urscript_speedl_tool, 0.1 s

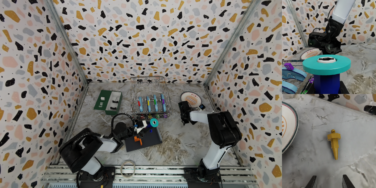R 433 825 477, 71 61 37, 46 0 -89, 34. L 69 679 331, 95 -4 32, 32 19 -93, 28. Camera 870, 1 77 64, 100 -2 0

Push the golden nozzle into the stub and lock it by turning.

speedl(in_tool([-0.004, -0.002, -0.004, 0.00, -0.03, -0.02]), a=5) # right
rq_move(164) # right
speedl(in_tool([0.000, 0.000, 0.000, 0.00, 0.00, 0.00]), a=5) # left
rq_move(211) # left
